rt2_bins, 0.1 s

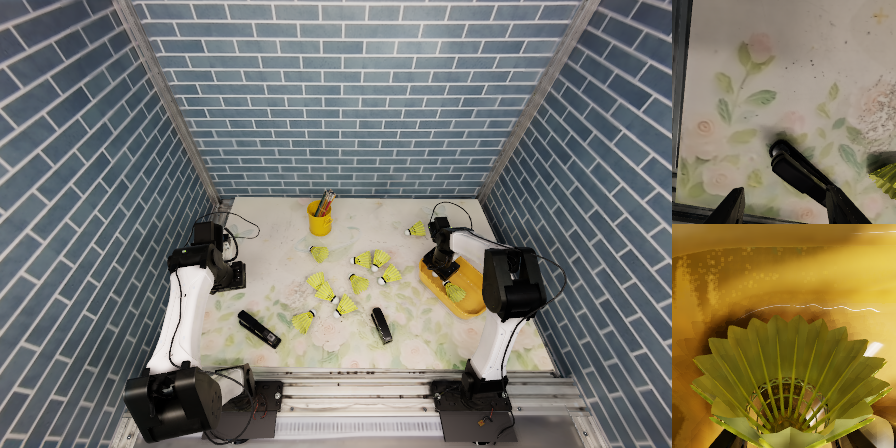R 377 -305 22, 11 -16 -98, -81 -58 1, 50. L 247 348 189, 30 5 -95, 17 -99 0, 52. Camera -122 62 883, 64 0 -77, 0 -100 0

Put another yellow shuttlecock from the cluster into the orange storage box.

0 127 138 143 129 128 135 114 128 128 128 128 128 128 109
